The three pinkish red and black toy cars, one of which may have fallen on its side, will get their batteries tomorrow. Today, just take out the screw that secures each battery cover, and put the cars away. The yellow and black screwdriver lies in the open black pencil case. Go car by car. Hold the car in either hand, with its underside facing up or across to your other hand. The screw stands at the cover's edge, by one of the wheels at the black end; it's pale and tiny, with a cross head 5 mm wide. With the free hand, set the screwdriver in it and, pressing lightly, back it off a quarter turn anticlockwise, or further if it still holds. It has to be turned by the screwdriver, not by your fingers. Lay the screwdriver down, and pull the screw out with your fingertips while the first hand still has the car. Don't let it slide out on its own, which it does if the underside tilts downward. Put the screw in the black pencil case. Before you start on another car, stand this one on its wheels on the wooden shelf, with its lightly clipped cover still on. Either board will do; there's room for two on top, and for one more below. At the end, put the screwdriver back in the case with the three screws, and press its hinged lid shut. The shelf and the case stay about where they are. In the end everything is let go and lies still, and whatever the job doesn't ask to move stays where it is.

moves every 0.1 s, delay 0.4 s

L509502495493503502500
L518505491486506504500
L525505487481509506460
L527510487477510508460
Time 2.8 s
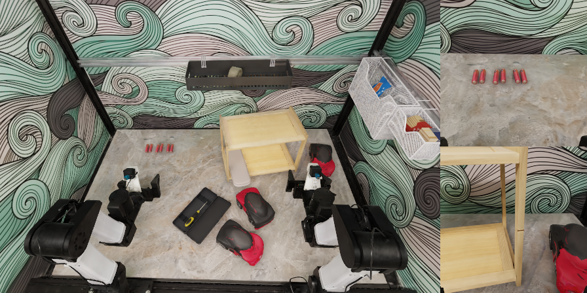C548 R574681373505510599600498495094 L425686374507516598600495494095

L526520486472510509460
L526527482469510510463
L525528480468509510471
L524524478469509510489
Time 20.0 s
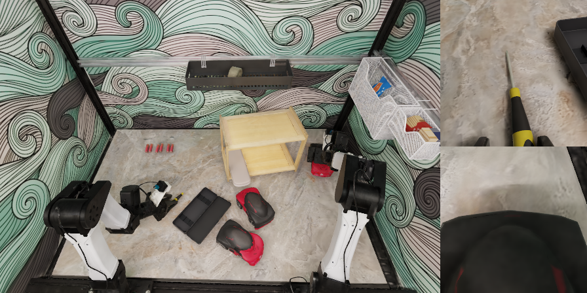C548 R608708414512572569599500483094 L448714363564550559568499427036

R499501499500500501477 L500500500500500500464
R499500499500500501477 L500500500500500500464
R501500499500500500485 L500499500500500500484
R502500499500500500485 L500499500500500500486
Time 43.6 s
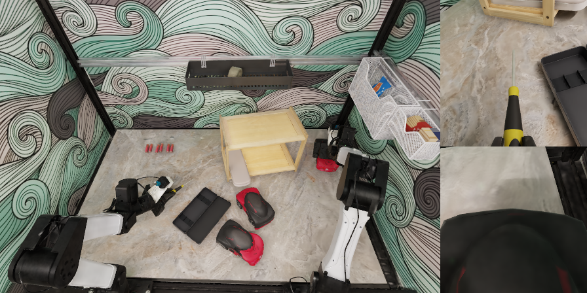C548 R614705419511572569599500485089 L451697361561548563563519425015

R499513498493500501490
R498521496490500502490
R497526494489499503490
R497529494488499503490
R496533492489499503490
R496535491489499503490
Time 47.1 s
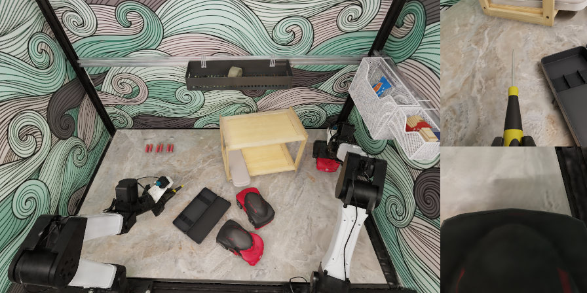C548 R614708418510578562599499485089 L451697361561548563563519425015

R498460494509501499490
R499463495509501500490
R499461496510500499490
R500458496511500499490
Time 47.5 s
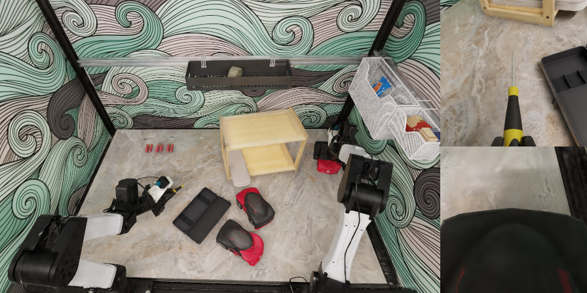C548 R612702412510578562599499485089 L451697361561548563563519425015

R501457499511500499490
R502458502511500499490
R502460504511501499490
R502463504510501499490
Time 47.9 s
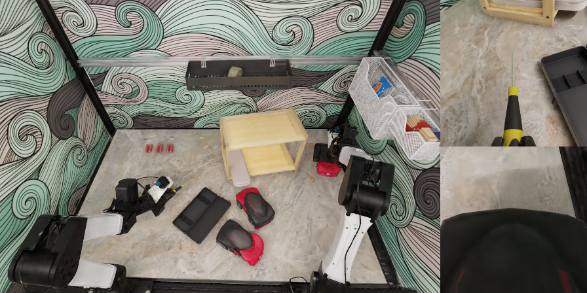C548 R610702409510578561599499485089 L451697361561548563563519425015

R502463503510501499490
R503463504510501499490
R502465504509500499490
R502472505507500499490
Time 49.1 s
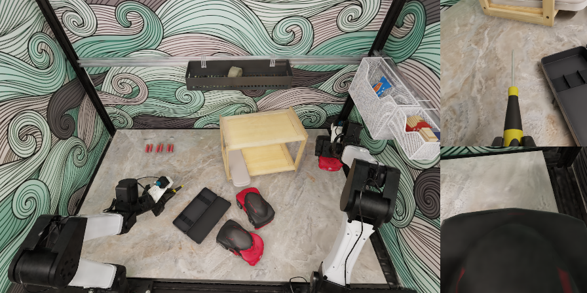C548 R610691410510571569599500486089 L451697361561548563563519425015

R500503500
R500503500
R500502500
R500502500
R500502500
R500502500
R500502500
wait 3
R497500486502504504490 L503494495501500501490
R495499471504508508490 L505488489502501503490
R493499463505510510490 L505486486503501503490
R493489460507512512490 L506488484503501505490
R494478466512512512490 L505495482501500507490
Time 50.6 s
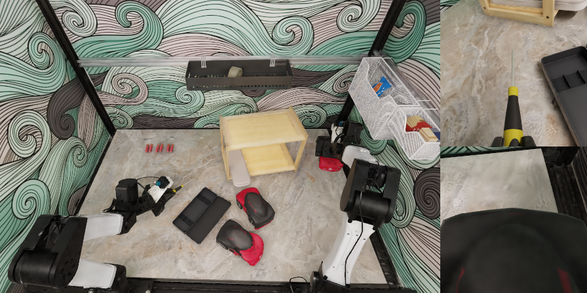C548 R610692410510572569599500485089 L451697361561548563563519425015

R493476467513512512490 L504498482500500508490
R492480464511511513490 L503498484502500509490
R491484463509510514490 L501499485502500510490
R489487461507509515490 L502500485503500511490
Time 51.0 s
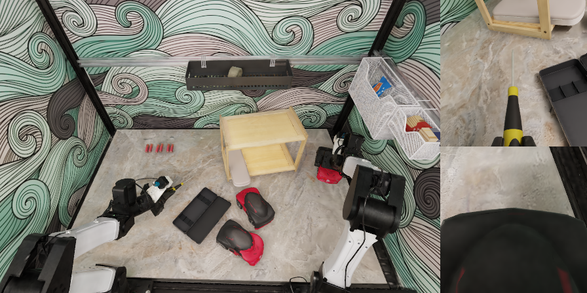C548 R608696396509574566596510475089 L453690359561544566562525426015

R491489472506507511490 L500503488501500509490
R486489472505505512490 L500502489502500509490
R481491469504503514490 L500502489502500510490
R476492460503503516490 L502498487504501511490
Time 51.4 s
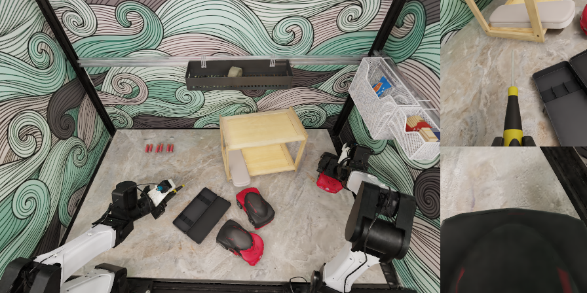C548 R606692382508570571590526464089 L455685354559544568559534427015

R480494468502502514490 L501499490503500509490
R471493476501499515490 L499498490503500509490
R463492481500497517490 L500497490504499510490
R455492479500497520490 L502493488505500511490
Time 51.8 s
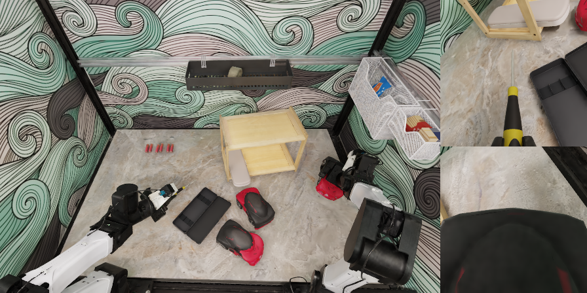C548 R603688374506568573585535460089 L456683351557545569555541427015

R449490484499495521490 L502490488507500511490
R446489491499493522490 L500489490507500512490
R449491496499493522490 L500487492507499511490
R450489496499492522490 L501484491508499512490
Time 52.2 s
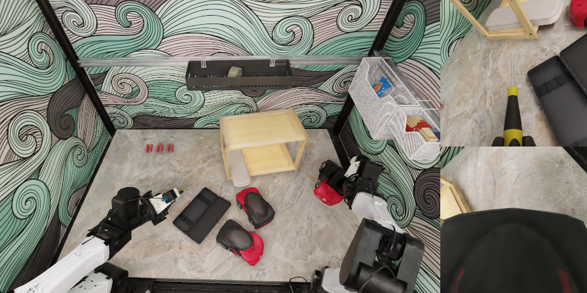C548 R596683367497566575578549460089 L457681347555546570549550429015

R450483495501491522490 L501481491509499512490
R456482494502492519490 L500481493509499511490
R455480491502490520490 L498481493509498511490
R454481488501489521490 L499481492509498511490
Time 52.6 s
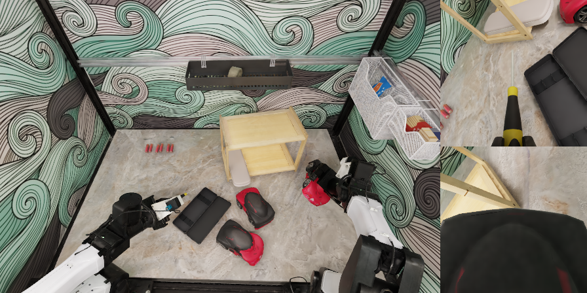C548 R584681366482565574571561464089 L459679343553546571543558431015

R458485488500490519490 L499482493508498510490
R455486484500489520490 L499479492509498510490
R454487481499488521490 L498478492510498511490
R459490481499489519490 L498479493510498510490
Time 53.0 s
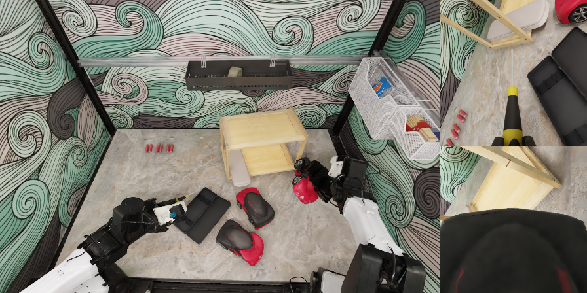C548 R570675365464558573560575470089 L461675338550545573533568435015

R458488481499488519490 L497479493510497510490
R457486480499487520490 L497479493510497511490
R462487481500488518490 L498480493509497509490
R460486480499487519490 L497477493510497509490
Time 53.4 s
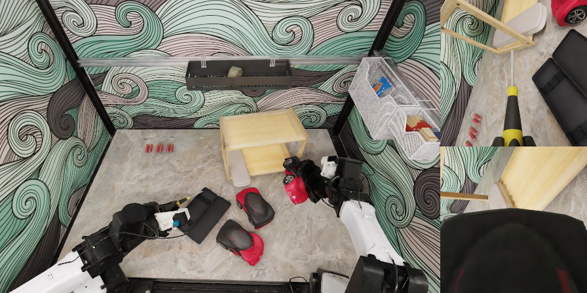C548 R560671362450551570549583474089 L463670334550543575526575440015

R458486480498487519490 L497477493511496510490
R461487482498487517490 L497479494510497509490
R459488482496486517490 L497478494511496510490
R458487483495486518490 L497478494511496511490
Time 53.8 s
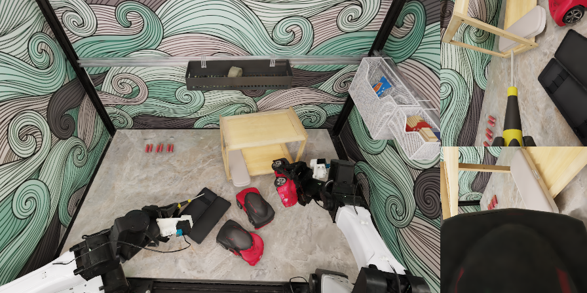C548 R549668358436543563537590477089 L464666330548542578517582446015

R463490484496487516490 L498480495510496509490
R460494487494486516490 L500478495510497509490
R459496490492486516490 L500478495511496510490
R463498492493487513490 L500479496510496509490
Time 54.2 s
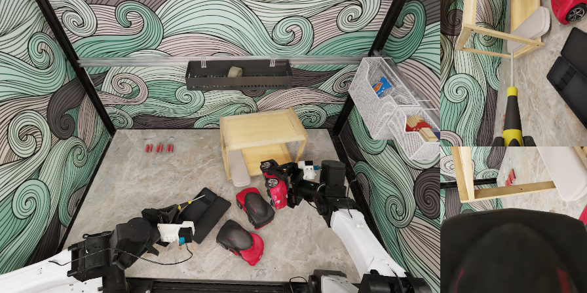C548 R536664354422533553524594476089 L466661326546539580507588454015

R463500495493486513490 L505482500511497509490
R461501500492485514490 L507485506512497510490
R467501501494487512490 L507487506510497508490
R469500503495487512490 L511485508509498505490
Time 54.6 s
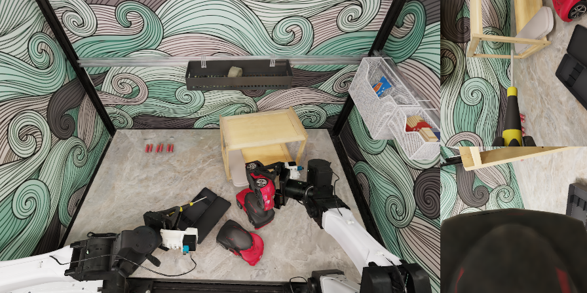C548 R526663351413526541514595472089 L468658323544536582499592460015

R473493505498487512490 L512483508508499502490
R472493507499486511490 L513483509508499501490
R478492503500489509490 L510483507507499499490
R481490501502490508490 L508484508506498498490
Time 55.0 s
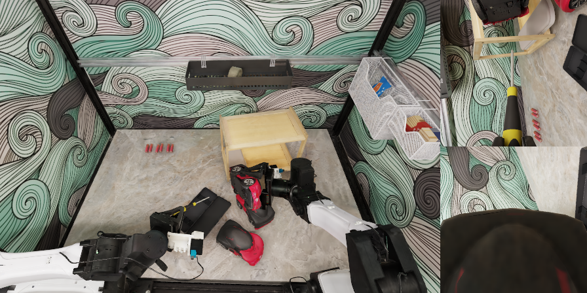C548 R514667352406519527507591460089 L471658324539536585485593468015

R484491499502491507490 L507486509505498498490
R484494500501491506490 L506489509504497498490
R486497500500492505490 L506490508504498498490
R488497499501493505490 L506491506503498498490
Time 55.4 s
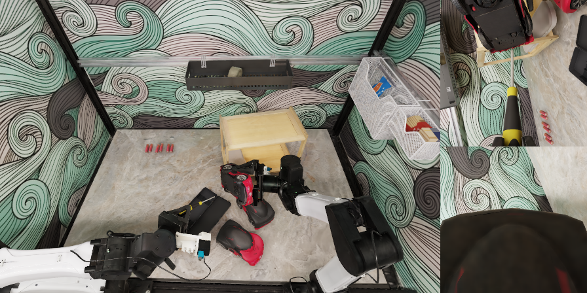C548 R507668356402512517503590456089 L475657325540533585480594472015

R489497499501494504490 L506492506503498498490
R489498498501494504490 L506494506502499498490
R489498498500494504490 L505494506502499498490
R491498498501495503490 L504493505502499498490
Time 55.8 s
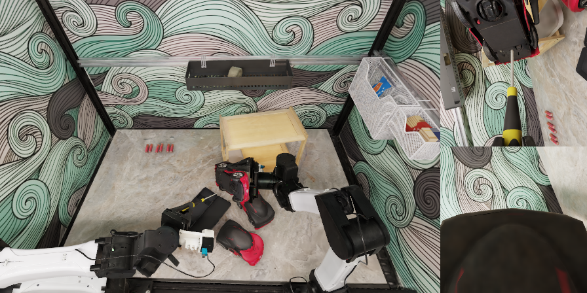C548 R503668357401508511502589454089 L477657327539531587480595475015

R494499497501497502490 L503494503
R496498496502498501490 L503495502
R497498496 L502495502
R497499496 L501495502
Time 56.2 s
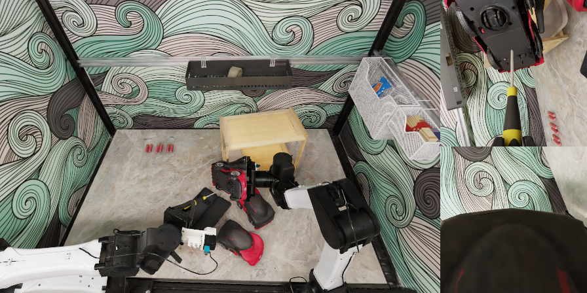C548 R501668358400505507501588453089 L478657328538531587480595476015

R497499496 L501496502
R497499497 L500496501
R498500498 L500497501
L500497501
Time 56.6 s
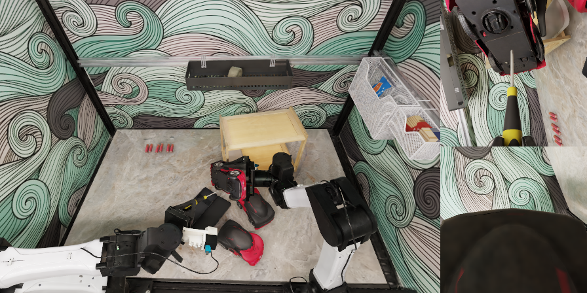C548 R501668358400504506501588453089 L478656328539530587480595476015

L500498500
L500498500
L499498500
L499497500
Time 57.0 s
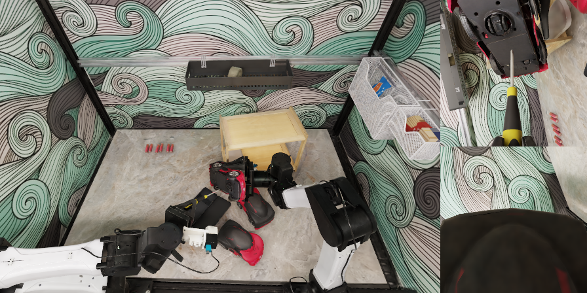C548 R500668357400503504501589454089 L478656328539530587481595476015

L499497500
L500498500
hold
hold
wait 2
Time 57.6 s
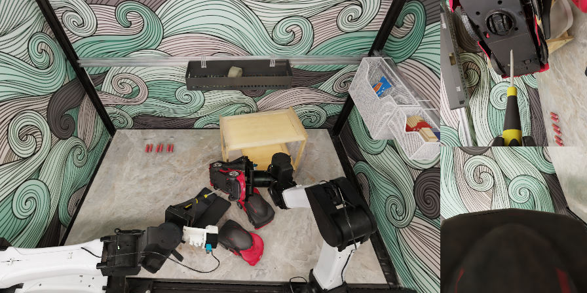C548 R500667357400503504501589455089 L478655329538529588481595477015

hold
R499501499 L495502510
R498501498500499500490 L492504518500499500490
R498501497 L490505523
R498501497 L494507516
R499500498 L498510511499504501490
L500510508499505501490
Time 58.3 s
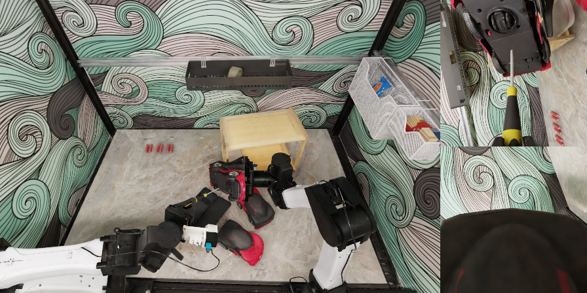C548 R500668357400503504501589454089 L477655332536529589482595476015

L500510507499504501490
L500511506500504501490
L500511505500504501490
L500511506499504501490
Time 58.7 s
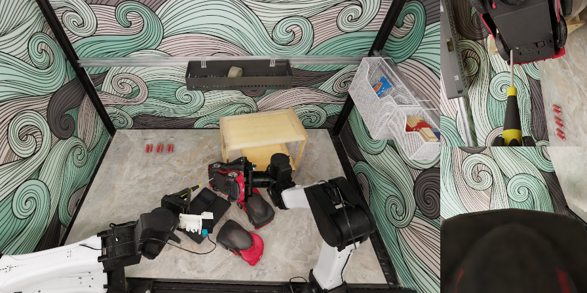C548 R499668357400503503502589454089 L474654337534528590484596476015

L499510506499503501490
L501509504499504501490
L502509501499504501490
L503510499499504501490
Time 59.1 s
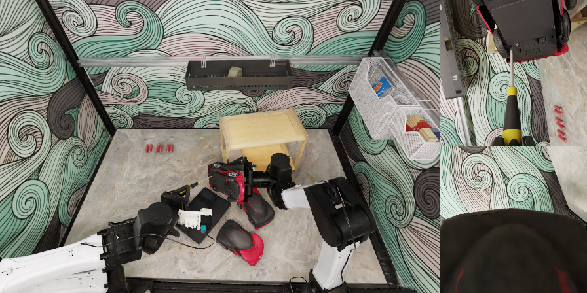C548 R499668357400503503501589455089 L473656340534528590484596476015

L502510498499503501490
L502510498499503501490
L501511499499503502490
L501509499
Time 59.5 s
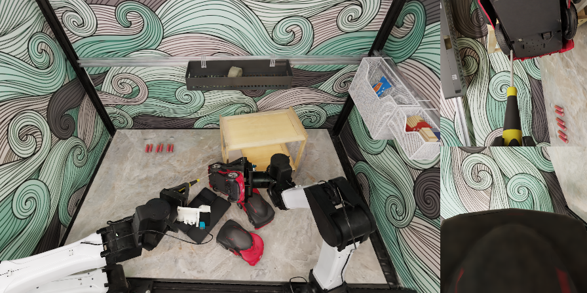C548 R499668356400503503502589454089 L472655342535528590484596476015

L501504499
hold
hold
hold
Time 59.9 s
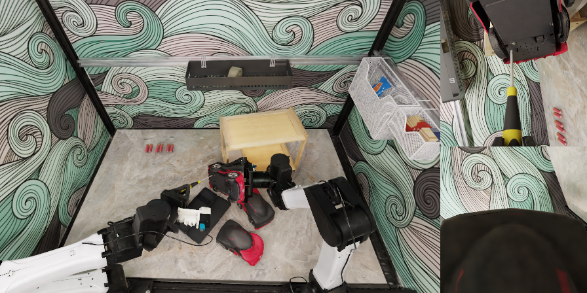C548 R499668356400503503502589454089 L473657342536529589482595476015

hold
hold
hold
L499501500
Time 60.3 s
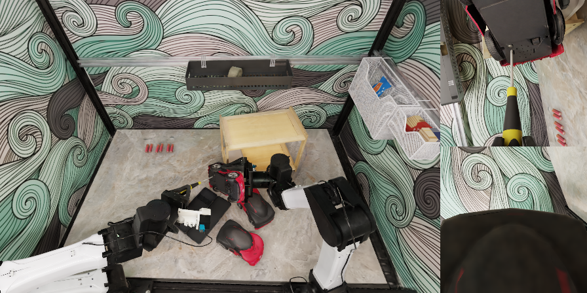C548 R499668356400503503502589454089 L473658341537529588482595476015

L498501501500499500490
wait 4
L499500501
L498500502
L498500502
L498500502
hold
hold
hold
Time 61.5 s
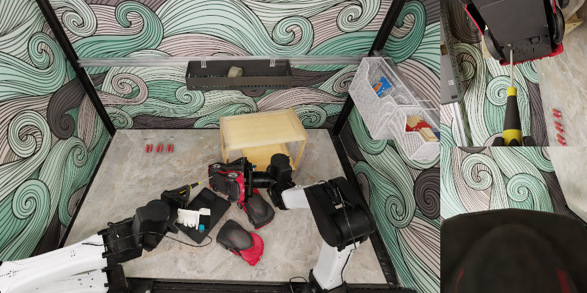C548 R499668356400503503502589454089 L472658342537529588482595476015

hold
L501500498
L502501497
L502501498
L501501498
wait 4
L501500498
L501500498
hold
hold
hold
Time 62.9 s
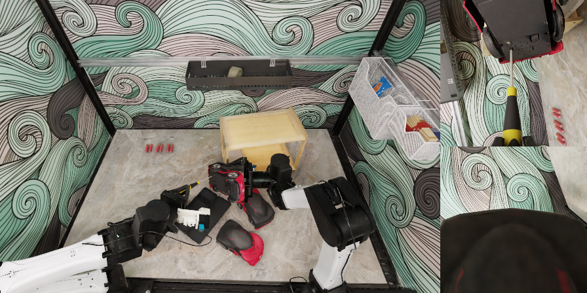C548 R499668356400503503502589454089 L472658342536529589482595476015

hold
hold
R498500498500499500490
R496500496500498500490
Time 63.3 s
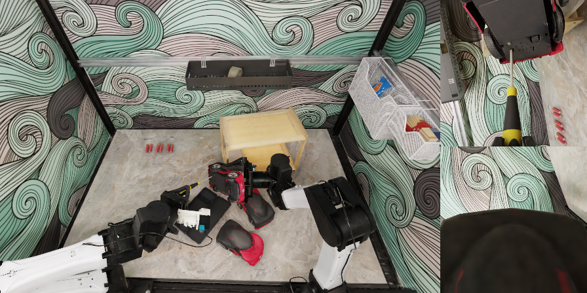C548 R499668356400503503502589454089 L472658341536529589482595476015

R494500494500497500490
R493500494500497500490
R494500495
R497500497
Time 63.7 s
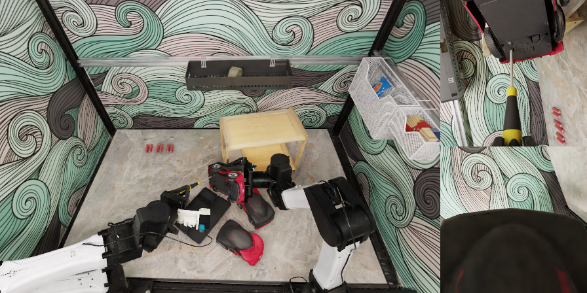C548 R499668356400503503502589454089 L472658341536529589483596476015

R497500497
R498500497
R498500497
R498500497
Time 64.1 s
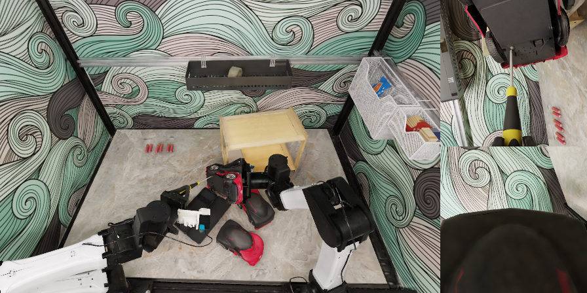C548 R497668355400503502502589454089 L472658341535529589483596476015

R498500497
R498500497
R498500497
R498500497
R498500497
R499500497
R499500497
R499500497
R499500498
R499500498
R499500498
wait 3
R502500502 L501498501
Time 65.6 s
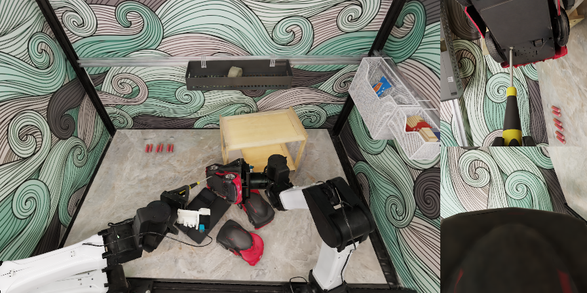C548 R497668355400504501503589454089 L472658341535529589482595476015

R502500502 L501498501
R502500502 L500498501
R502500503 L500498501
R501500503 L500498500
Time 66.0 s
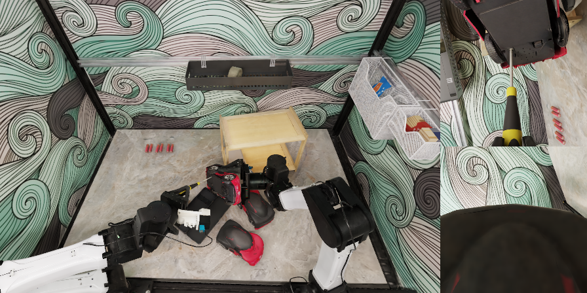C548 R496668354400503500503589454089 L472659341535530589482595476015

R501500503 L500498500
R501500503 L501498501494498494490
R501500503 L501498501488496489490
R501500503 L502498500482494485490
R501500502 L502499499479494482490
L502500499478493480490
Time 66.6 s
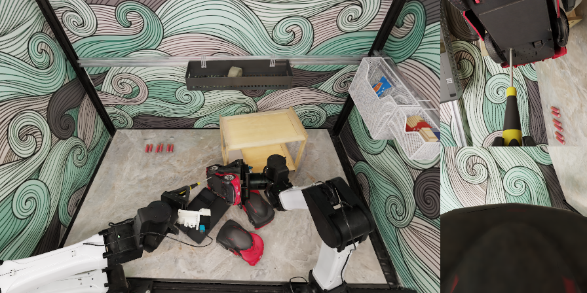C548 R496668354400503499503589454089 L472659341535530589483595475015

L502501498477493479490
L502501498477492479490
L502501497477492479490
L502501497477492479490
